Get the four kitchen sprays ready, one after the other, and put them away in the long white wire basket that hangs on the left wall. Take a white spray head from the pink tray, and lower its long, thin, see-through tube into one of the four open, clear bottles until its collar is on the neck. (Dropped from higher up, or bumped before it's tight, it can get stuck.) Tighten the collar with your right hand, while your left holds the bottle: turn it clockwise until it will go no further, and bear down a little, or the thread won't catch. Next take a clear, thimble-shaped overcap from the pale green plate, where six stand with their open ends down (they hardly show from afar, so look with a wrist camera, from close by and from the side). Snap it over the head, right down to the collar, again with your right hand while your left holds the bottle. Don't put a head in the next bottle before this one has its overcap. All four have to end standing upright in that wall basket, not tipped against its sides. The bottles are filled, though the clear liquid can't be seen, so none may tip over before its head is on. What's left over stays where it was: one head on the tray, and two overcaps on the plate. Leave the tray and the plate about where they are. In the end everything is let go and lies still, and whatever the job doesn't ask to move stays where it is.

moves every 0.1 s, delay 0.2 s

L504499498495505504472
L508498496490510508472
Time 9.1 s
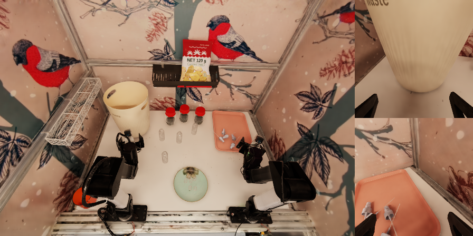C549 R613697377543518588589508455094 L436697386474521594597502526094

L512495494486514511485
L513494494484516512500
L513498495482517513500
L513504494480519514500
L514506492480520514500
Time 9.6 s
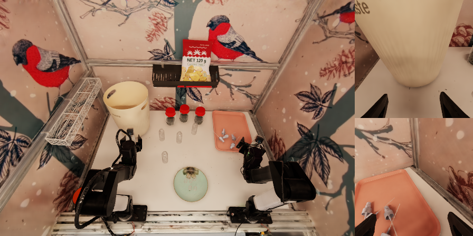C549 R613697377543518588589508455094 L439695383483530594598513513067

L515505491480521513500
L516502490481522512500
L516499490482522511500
L516499489483523510500
L517498487484524508500
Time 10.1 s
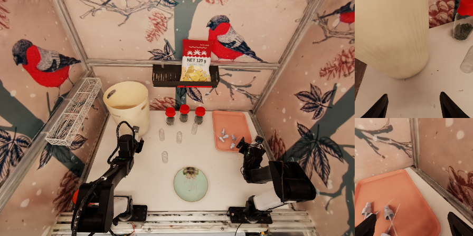C549 R613697377543518588589508455094 L444696381499550587595527486067

L517498487485525507500
L518497486486525506500
L518497486486526505500
L519499486486526503500
L519501485486527502500
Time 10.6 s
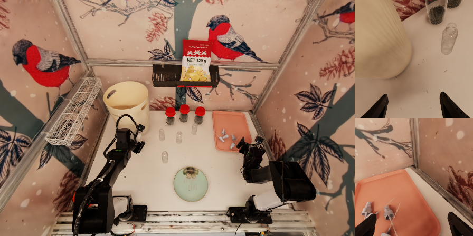C549 R613697377543518588589508455094 L449694377516565574585530456067

L520500484487528500500
R495502503494500505460 L520499484488528498500
R489505505487500510460 L521498483489528496500
R485503509483500514465 L522498482490528494500
R483504510481501516486 L522497482491528492500
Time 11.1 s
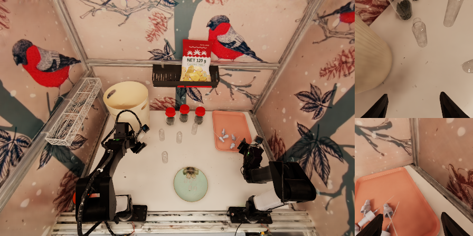C549 R613698377543520588589507455076 L453694374532576557568523431067

R484517505475502516492 L523496482492528490500
R484527500472503516500 L523495482493528488500
R483527498471505516500 L524495481494527485500
R482525499472506516500 L525494480495526483500
R482527499471507515500 L525494480496524480500
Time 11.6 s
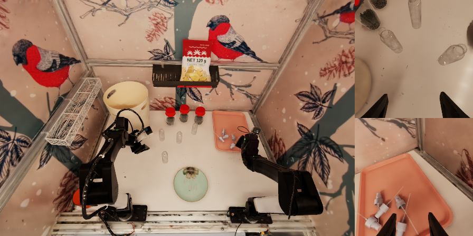C549 R606697383537546580587512453041 L460695369553578532541509409067

R482528496471508514500 L526492480497523478500
R483526494473508512500 L525491482499519476500
R484523493476508510500 L523490484500516477500
R487519492479508508500 L520488487501512478500
R492512492486506505500 L514488490500508483500
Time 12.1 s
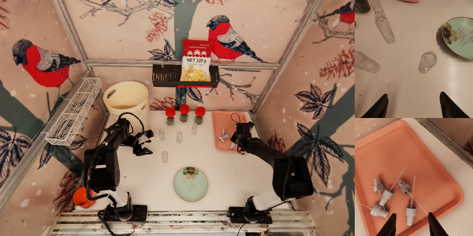C549 R599703387533574559582509443041 L467697364573567511516499401067

R493509493488505504500 L511489491500506485500
R494507494490505503500 L510490492499504486500
R492506499490504503500 L510491492499504486500
R491506500490504503500 L511493491498504485500
R491506499490504503500 L511494490497504485500
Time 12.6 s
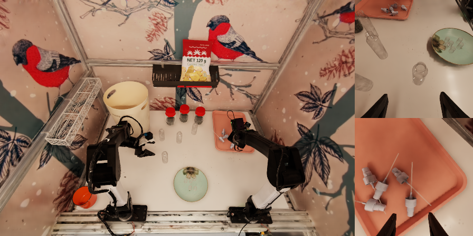C549 R597708386532584543577503437041 L471696362583556505505501400067

R493505498491504502500 L510494490496503486500
R495503496493503502500 L508494490496502489500
R497502495495502501500 L506493492496500491500
R498500496497501501500 L505493492496500493500
R498499498 L504493493495500494500
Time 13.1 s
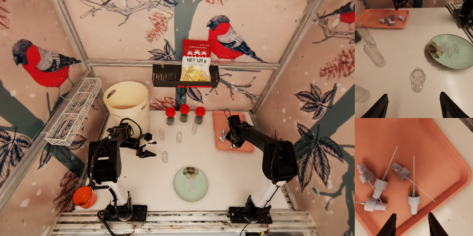C549 R594710387532588535575499434041 L474697362588548502501503400067

R498499500 L504493494496500494500
R498498500 L503494495496499495500
R498499500 L502496497497499497500
L501499498497500498500
hold
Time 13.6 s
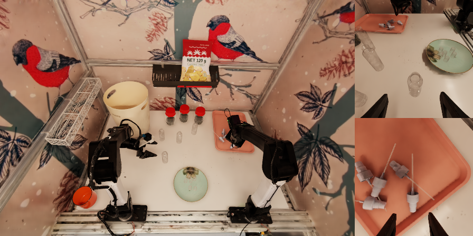C549 R594710386531589533574499433041 L475695360590543501501501400067

hold
hold
L499499502
L499499502
L499499502
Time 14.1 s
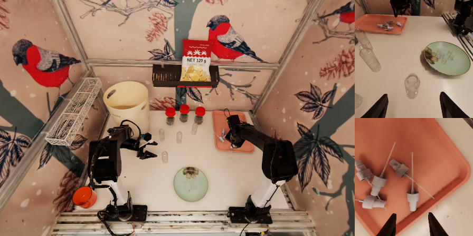C549 R594710386531590532574498433041 L475695359591542500501497400067

L499499502
L499499502
hold
hold
hold
hold
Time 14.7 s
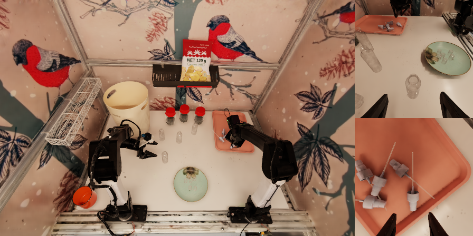C549 R594710386531590532574498433041 L475695360591542500501498400067

R501508502498501498500
R501516503496502495500
R502524503494503493500
R505526501494503492500
R507516500496503493500 L504514499500498495500
R507505501499503495500 L508528499501497489500
R506497502501502497500 L512540498500496483500
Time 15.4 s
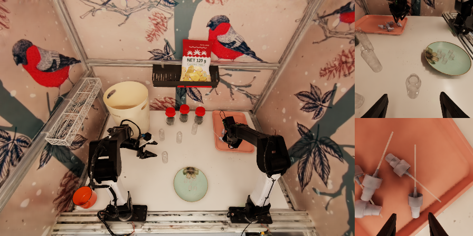C549 R593718387535590525574490433041 L475695360591542500501499400067

R505496502502501497500 L514541501501495480500
R505498500501501497500 L512524505504496484500
R506503500 L513516507507497485500
R506507500 L513512509507498486500
R505509500 L514514504504499487500
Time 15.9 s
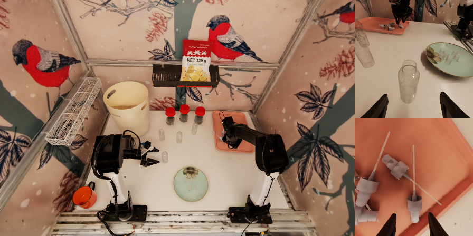C549 R594719387537589525573489432041 L478709358596527505507495400067

R505514498 L515512502503500488500
R505517496 L514506504504500489500
R506517495 L514502505505500490500
R505515495 L511498506505501492500
R505513496 L511495506506501493500
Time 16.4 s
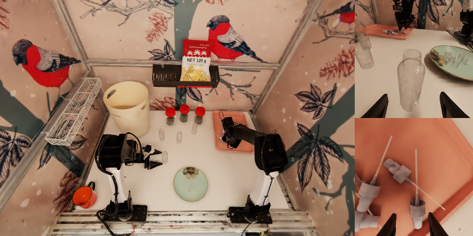C549 R594720389538589527572490432041 L481716358598517508510494401067

R505513496 L511493504506502494500
R506515495 L512494501506502494500
R506515494 L512492501506502495500
R506516494497500500500 L511491499507502496500
R505516493496500500500 L508488498507502497500
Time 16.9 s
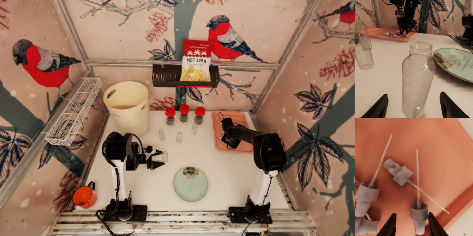C549 R594722390539588528572490431041 L485720360599509510511492401067

R504515492496500501500 L505487498507501498500
R503514492496499501500 L504490496505501498500
R503511493497499501500 L504494495503501499500
R503509493 L504496494
R502508494 L503496495503501500500
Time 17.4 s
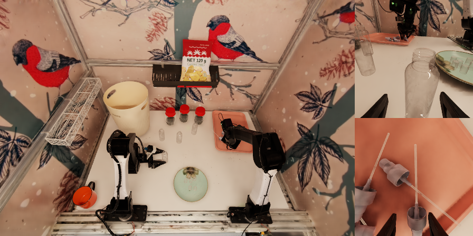C549 R595724390540588527572489431041 L486719361599506510510496401067

R501505497 L502496498503501500500
R500503499 L501497500
L501497501
L500498501
L500498501
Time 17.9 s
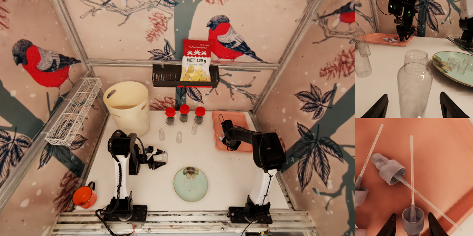C549 R595726388539589525572488432041 L487718359599505509509496400067

L500498501
L500498501
L500498501
hold
hold
hold
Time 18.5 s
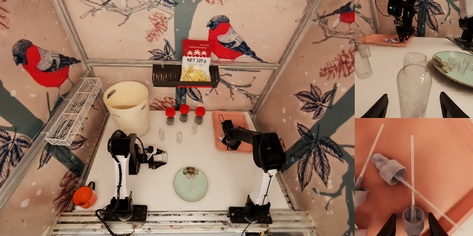C549 R595726388539589525573488432041 L487718360599505509509498400067

hold
R501500499500501500469
R501500499500501500469
R500499500500501500484
R500499500500500500486
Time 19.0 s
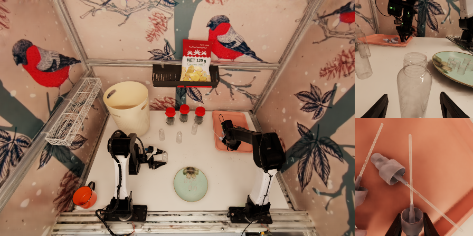C549 R595726388539589525572488432027 L487718360599505508509498400067

R500499500500500500486
R500499500500500500486
R500489500
R500478500
R500463501
R500449503
R499448507504500501490
R495444505504501505490
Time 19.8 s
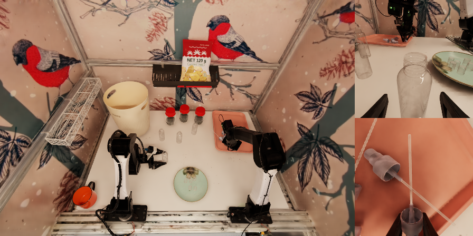C549 R596724386539589521572484433025 L487718360599505508509497400067

R492445500501502508490
R492458498501502508490
R486460495500503514490
R481463491498504519490
R475459492497505525490
